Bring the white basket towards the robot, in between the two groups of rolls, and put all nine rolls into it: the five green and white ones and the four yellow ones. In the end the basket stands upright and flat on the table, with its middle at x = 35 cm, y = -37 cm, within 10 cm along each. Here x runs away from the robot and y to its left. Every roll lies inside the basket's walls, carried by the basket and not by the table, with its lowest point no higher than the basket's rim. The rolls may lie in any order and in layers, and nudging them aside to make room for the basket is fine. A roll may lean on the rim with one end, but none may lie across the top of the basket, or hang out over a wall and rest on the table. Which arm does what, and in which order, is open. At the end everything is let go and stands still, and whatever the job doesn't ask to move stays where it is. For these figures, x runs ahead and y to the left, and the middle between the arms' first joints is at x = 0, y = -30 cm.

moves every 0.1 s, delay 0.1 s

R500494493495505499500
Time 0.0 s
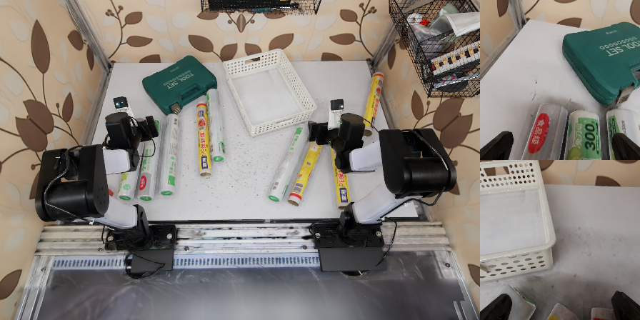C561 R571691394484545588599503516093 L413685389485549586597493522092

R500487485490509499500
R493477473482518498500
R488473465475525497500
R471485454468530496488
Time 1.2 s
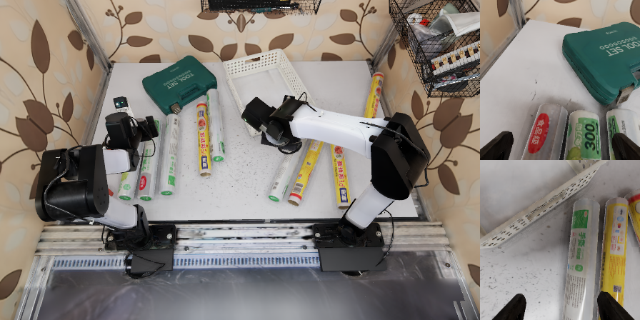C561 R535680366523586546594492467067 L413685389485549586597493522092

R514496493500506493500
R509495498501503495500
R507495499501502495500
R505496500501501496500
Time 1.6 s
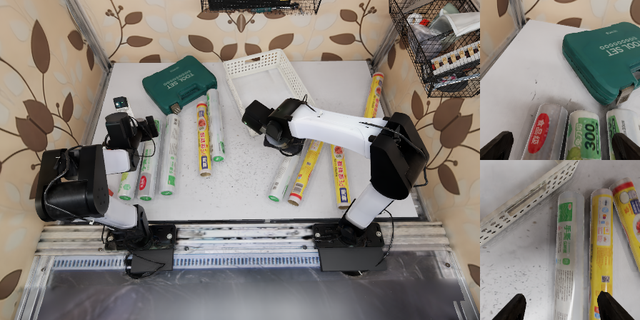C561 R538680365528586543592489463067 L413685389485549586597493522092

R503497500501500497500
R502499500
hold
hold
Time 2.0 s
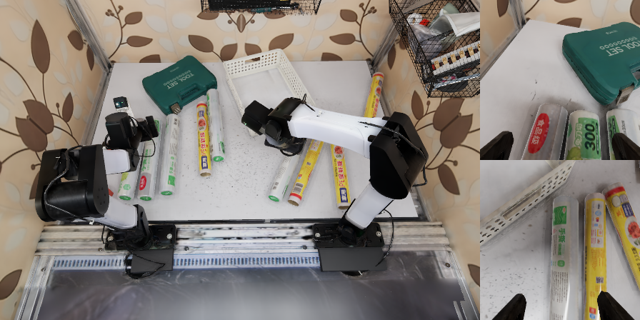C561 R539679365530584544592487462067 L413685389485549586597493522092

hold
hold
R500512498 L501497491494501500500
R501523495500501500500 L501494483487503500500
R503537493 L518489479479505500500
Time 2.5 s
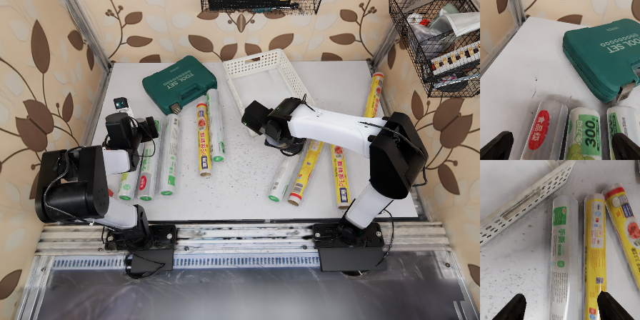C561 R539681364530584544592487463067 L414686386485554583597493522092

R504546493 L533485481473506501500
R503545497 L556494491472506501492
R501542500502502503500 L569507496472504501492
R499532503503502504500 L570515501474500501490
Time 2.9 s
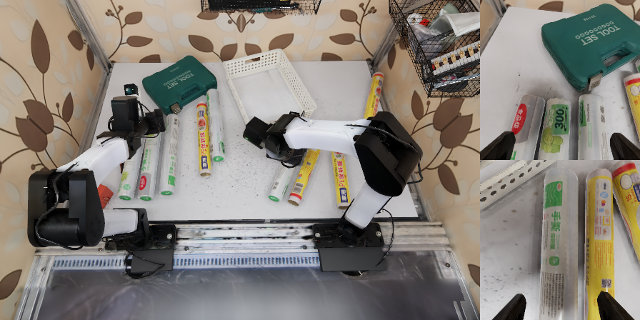C561 R542695361533584542591482463067 L432678388495568573599496510085

R498526503503502504500 L565513506477496502494
R499521503503501504500 L562504512482494503492
R501520502502501503500 L563498516485494503494
R502515501 L563497515485494503492
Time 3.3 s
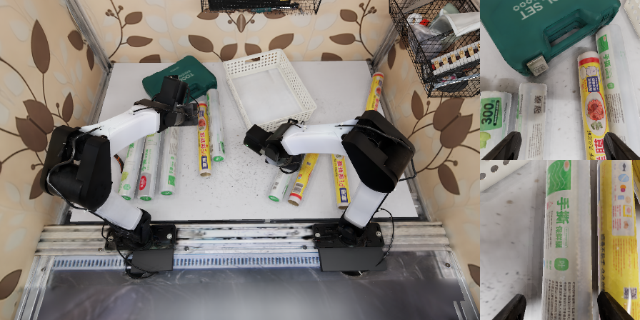C561 R542701362532584543591485462067 L458681394497581558600499507075

R502510501 L562499514485495503494
R503505500500501501480 L549501509486495503494
R505504499500501501480 L536502504488496504500
R506505498500501501478 L514504496490496504500
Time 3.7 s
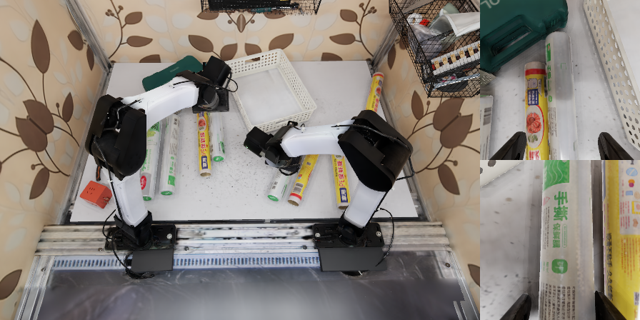C561 R541702362531584544591486462048 L479680401497587549600499507067

R507504497499501501488 L501504493493496504500
R505493494499501501489 L494503492495497504500
R504482491499501500489 L495502495497498503500
R503464489499501501489 L497500498498498502500
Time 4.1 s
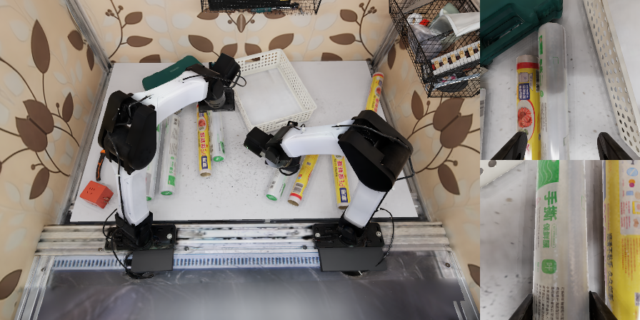C561 R542702361532584544591485462047 L480681400495590544600501509067

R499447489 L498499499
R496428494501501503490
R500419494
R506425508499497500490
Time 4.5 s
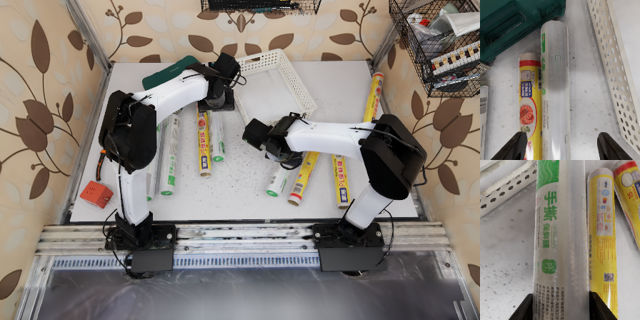C561 R539683361529584546592490462041 L479680400493590543599502511067

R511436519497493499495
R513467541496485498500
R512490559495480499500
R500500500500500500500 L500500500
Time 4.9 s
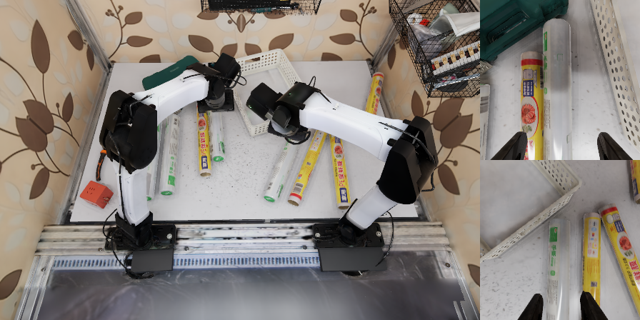C561 R542667372526584548594490467036 L479680399493590543599503511067

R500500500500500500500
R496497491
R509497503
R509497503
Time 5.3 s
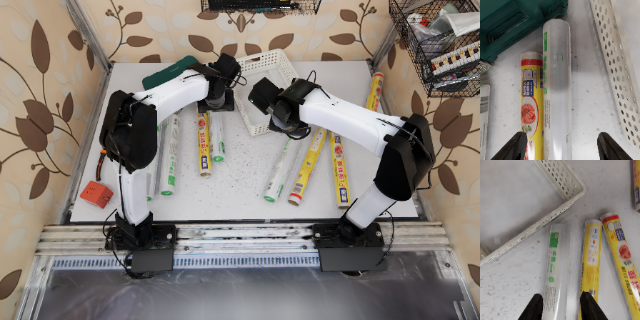C561 R541668372527584548594488468036 L479680399493590543599503511067

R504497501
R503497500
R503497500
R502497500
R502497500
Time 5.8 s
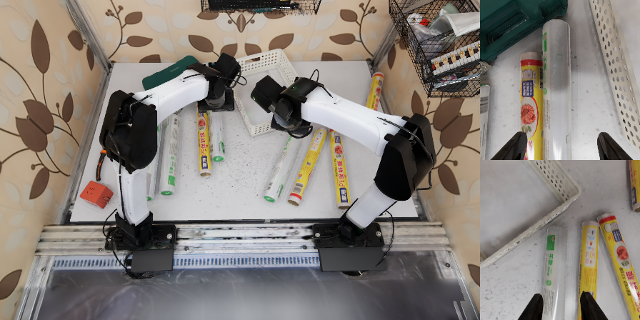C561 R542667372527584548594489467036 L479680400493590543599503511067

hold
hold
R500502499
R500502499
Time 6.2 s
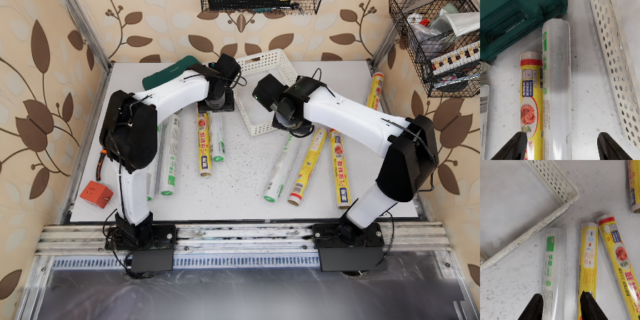C561 R542666373526584548594490467036 L479681399493590543599503511067

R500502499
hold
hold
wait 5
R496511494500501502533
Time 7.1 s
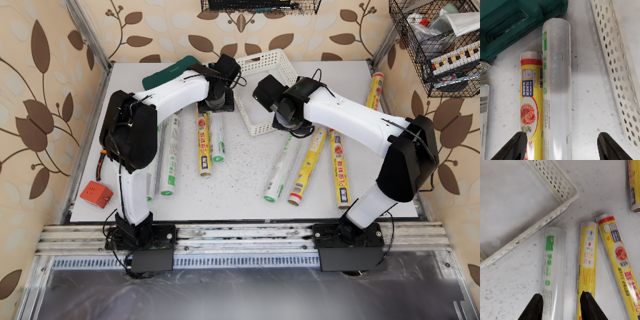C561 R543667372526584548594489467036 L479681399493590543599503511067

R494521487501501504533
R491534478501503506518
R485539475503504509500
R481541478504504511500
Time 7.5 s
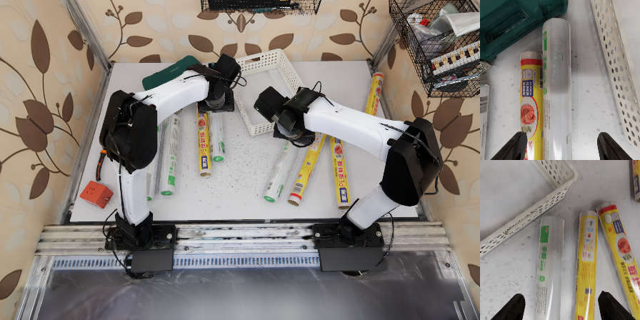C561 R543677366526585546594490467069 L479681399493590543599503511067

R482542482504505511500
R485542492504504509500
R487542499504504508500
R488542503504503506500
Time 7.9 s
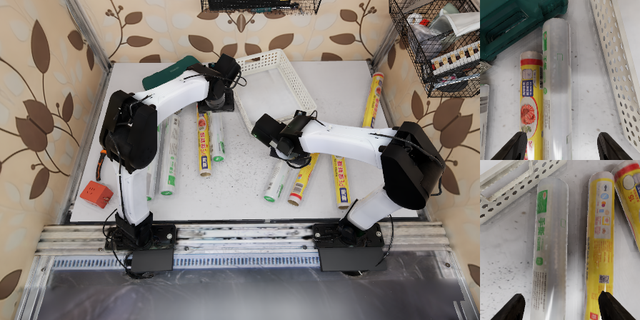C561 R542690360522586547593496464069 L479681399493590543599503511067

R488543504503502504500
R489537504502501503500
R489531504503500503500
R490519504503500503500
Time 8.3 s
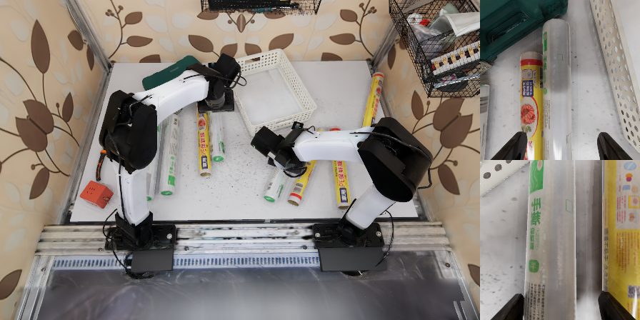C561 R541702361521586547593498463069 L479681399493590543599503511067

R492511502
R493505502501500501467
R495505500500500500467
R497505498499500499482
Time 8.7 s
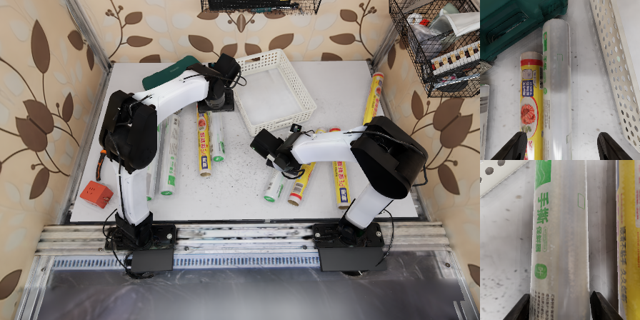C561 R540704362518585549593501463047 L479681399493590543599503511067

R497505498499500499489
R498505498499500499489
R498505498499500499489
R496494494
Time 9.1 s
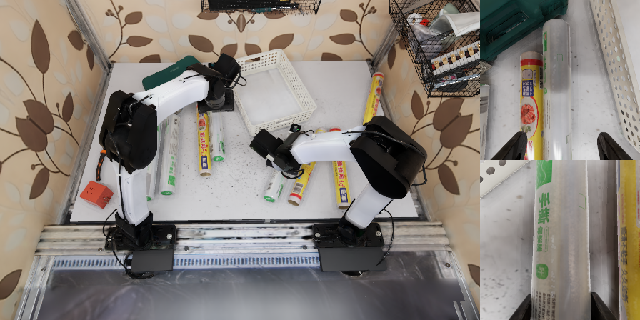C561 R539704362519585549593501463047 L479681399493590543599503511067

R495483490
R494463487
R495444488
R497421494502502501490
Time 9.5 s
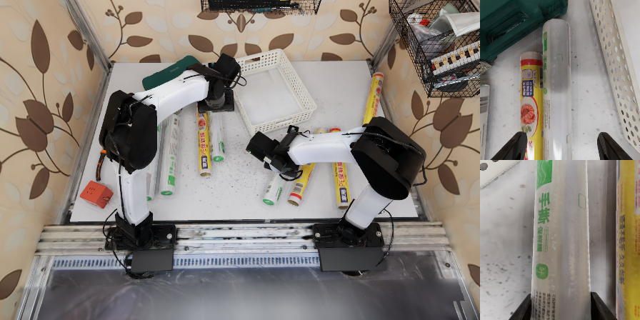C561 R537699358519586547593498464047 L479681399493590543599503511067

R502409497503502501490
R509415509501499499490
R515425519500495496490
R518456542499488494490
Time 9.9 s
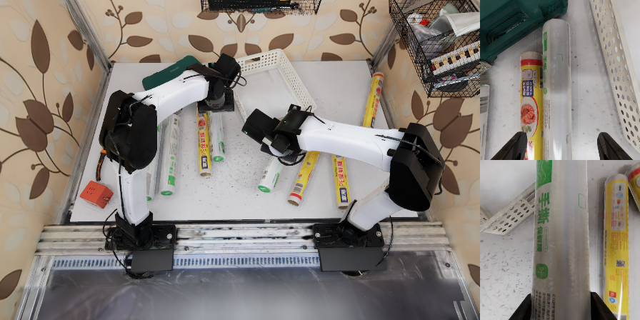C561 R533673361514586550594505465047 L479681399493590543599503511067

R518480563499482494490
R513498577499476495490
R502502586501471497490
R492496592504467501490
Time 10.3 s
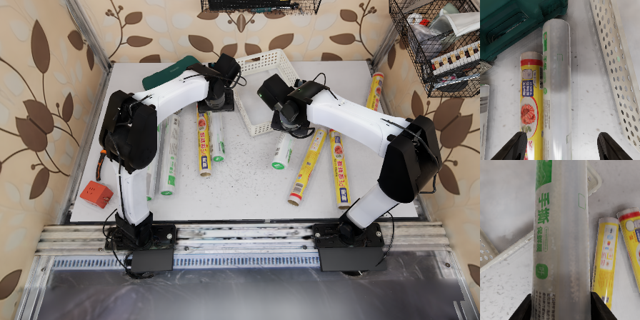C561 R541674380514588544597496476047 L479681399493590543599503511067

R488490596507466504490
R488487598509466505490
R490487597509467504490
R491487594509468504490
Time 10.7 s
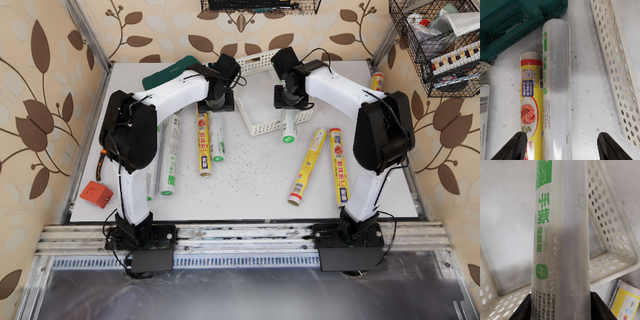C561 R540679408500590544600499503047 L479681399493590543599503511067

R492487592509469503490
R493485575508473503490
R495485557506477502490
R497483530504483502490
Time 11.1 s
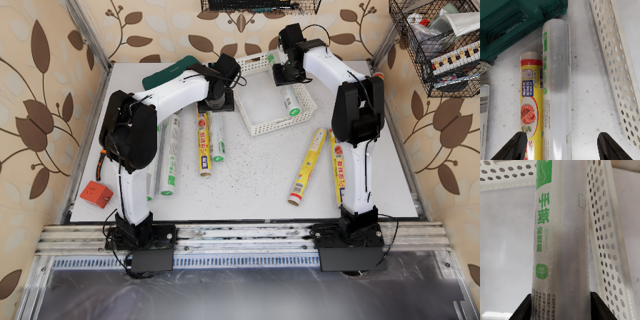C561 R538681434487588546597501525047 L479681399493590543599503511067

R498482514504489502490
R498482504504492502490
R497481505505495502490
R498480507506496502490
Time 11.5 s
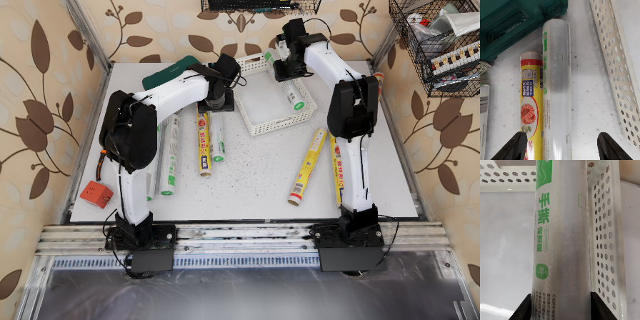C561 R539682436484589543595501532047 L479681399493590543599503511067

R499479507506497502490
R499480507506498502490
R499480507506499502490
R499481507505500502490
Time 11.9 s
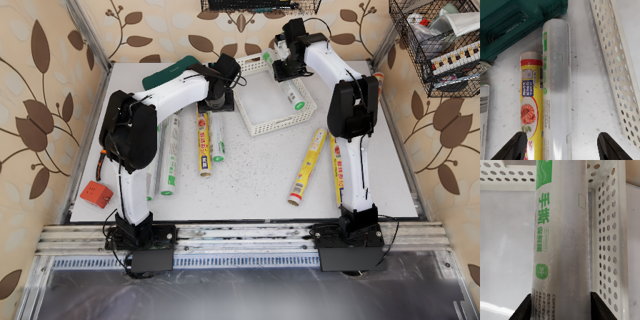C561 R538681436483588543594501535047 L479681399493590543599503511067

R499483506505500502490
R499486504504500501490
R500492501
R501495500
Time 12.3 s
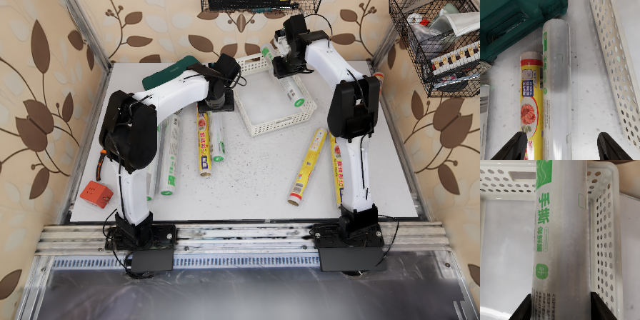C561 R537678437481587546593501536047 L479681399493590543599503511067

R501498500
hold
hold
hold
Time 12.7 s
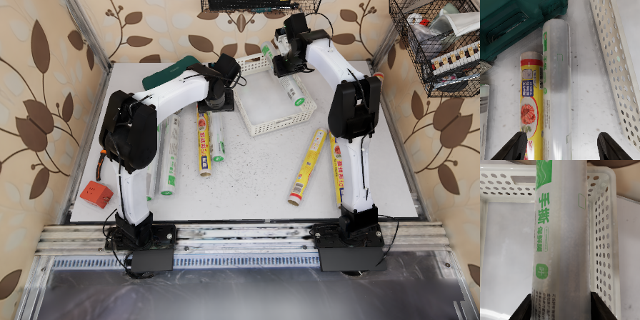C561 R537677437481586547593501536047 L479681399493590543599503511067

hold
R508507506501500495490 L500513501500499500500
R515513512503500491490 L499527502500497500500
R516528513504500487490 L499539503
R516543513504500485490 L500544506501497500500
R513559508503501484490 L503544508
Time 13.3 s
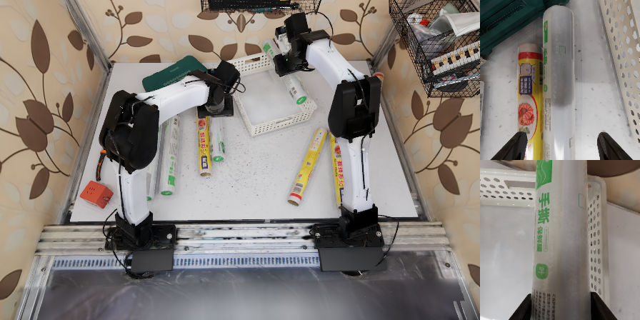C561 R540679440487584552593492536047 L478688398492590542599503512067

R511563505502501484490 L504544508
R509556507503501486490 L506537508
R504548508503500489490 L508530508
R500545507502500492490 L509526508
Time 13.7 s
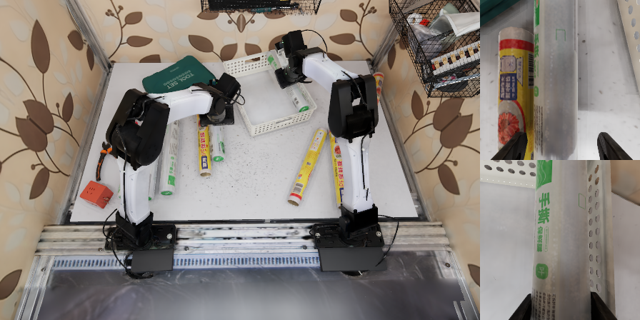C561 R544691441497584555592480535047 L479699399493590542599502512067

R499547503500500494490 L510526505
R500543500497500495514 L507522503
R500538498496500496500 L507521501
R500533497496500496500 L506519499
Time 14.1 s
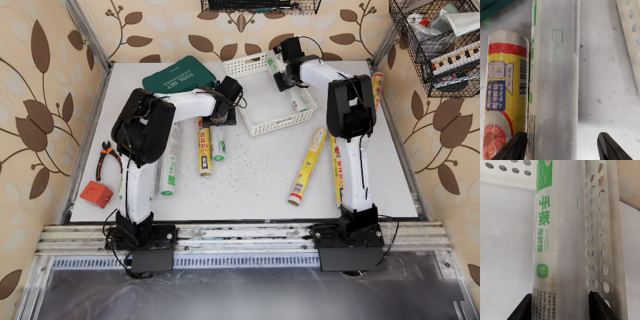C561 R544694444498581559591477534059 L480701401491589544599503514067

R500535493494500496490 L506517498
R501538490492500496490 L506516498
R501539488491501496494 L505516498
R501539488491500496500 L505514497
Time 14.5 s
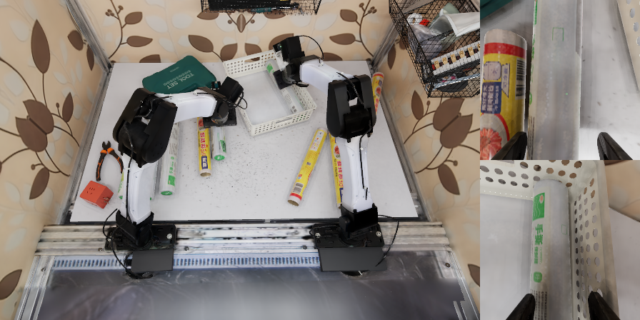C561 R544694445499580561591476533050 L481703401491589544599503514067

R500533489492500497500 L503508498
R501521491494500498500
R502508495497501499506 L498498501500500500480
R500504495497500501506 L496498501500500500480
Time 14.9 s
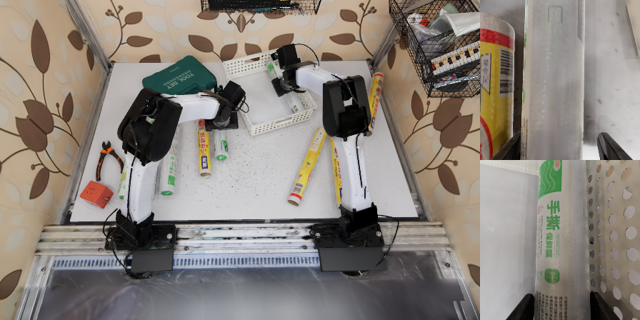C561 R544701443502583556590474534052 L481705400491590543599503514057

R499491489497500502500 L494499501500500500479
R499477485498500504500 L492499500500500500488
R499453475498500507500 L492488499500500500488
R497426469499500511500 L494478497500500500488
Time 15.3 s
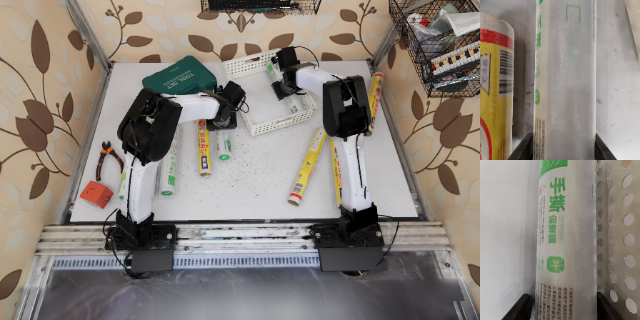C561 R545704438502586550590476537056 L482705400492590543599502514048

R494413465501497512500 L494460496
R493415462501493512500 L494442496
R494443462497481506500 L491420499
R494469464493470500500 L490402506504500499490
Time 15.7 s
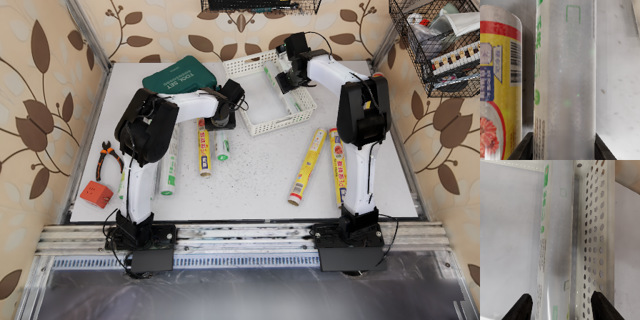C561 R544680427491586550590485542056 L480700397490592538599505513048

R495488466491461496500 L467409511506502498490
R496494465491457494500 L442426511505504499490
R497491465493455494495 L419454510503505501490
R496488465494454495495 L414474509501507503490
